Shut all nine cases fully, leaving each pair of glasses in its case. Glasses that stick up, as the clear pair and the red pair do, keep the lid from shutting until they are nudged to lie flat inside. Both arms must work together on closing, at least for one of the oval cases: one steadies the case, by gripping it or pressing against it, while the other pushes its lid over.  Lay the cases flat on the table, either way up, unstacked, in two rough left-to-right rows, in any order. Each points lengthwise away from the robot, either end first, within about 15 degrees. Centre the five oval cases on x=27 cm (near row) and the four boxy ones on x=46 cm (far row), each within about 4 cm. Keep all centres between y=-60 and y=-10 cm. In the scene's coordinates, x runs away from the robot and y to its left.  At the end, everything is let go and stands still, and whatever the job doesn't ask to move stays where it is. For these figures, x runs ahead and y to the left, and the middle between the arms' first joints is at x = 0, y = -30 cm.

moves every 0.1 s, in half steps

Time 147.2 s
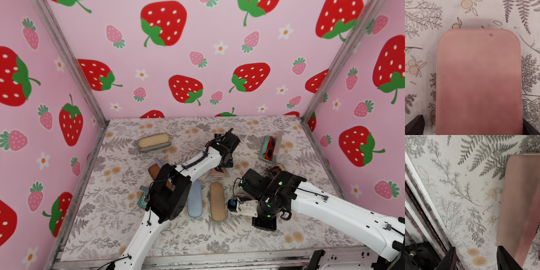C549 R553678304500600499522501598041 L521699379498588547600501503089

L502500502
hold
hold
R502506500 L500496502
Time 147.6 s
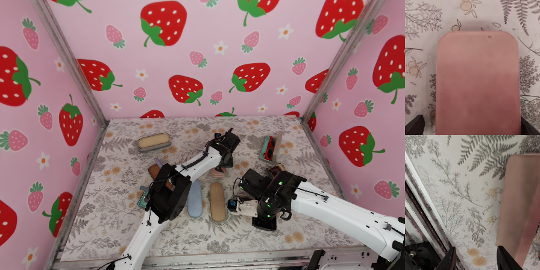C549 R553678304500600499522501598041 L521698379498588548600501503089

R502514502 L500488502
R503532510 L500468500
R505550514 L498450498
R509556533 L487436489498492496500
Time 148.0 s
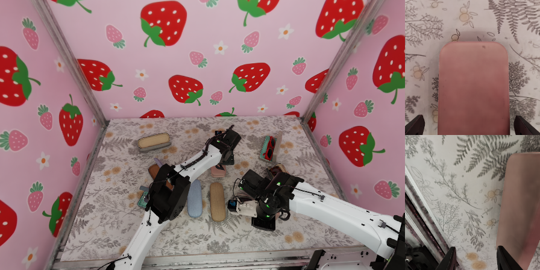C549 R553681305501600499523501597041 L522695380499587549600500503089

R509554549 L474428482495486492500
R509540572503496506500 L457428470493474485500
R511532579505494512500 L445432465492464479500
R505518558505492510500 L451462470492470483500
